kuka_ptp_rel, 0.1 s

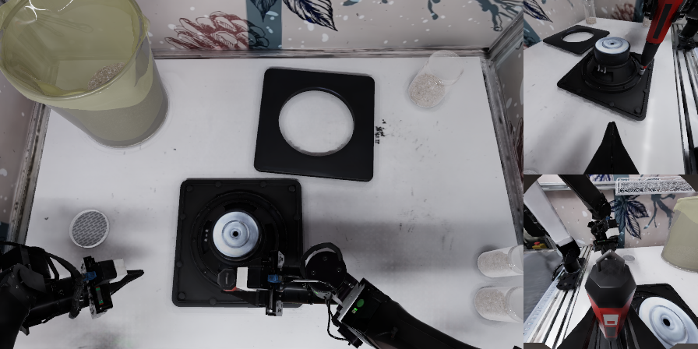R joints 51 88 31 42 -35 -7, 174 66 169, 4 98 -20, 100 -5 -3, 32. L joints 32 79 33 -61 59 109, 190 253 98, 32 -80 -51, -93 -38 1, 0. Camera 147 2 848, 31 1 -95, 0 -100 -1

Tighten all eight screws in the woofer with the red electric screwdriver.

R: PTP_REL {A1 0.02, A2 0.48, A3 -0.39, A4 0.51, A5 0.11, A6 0.07}
R: GRIP(0.0)
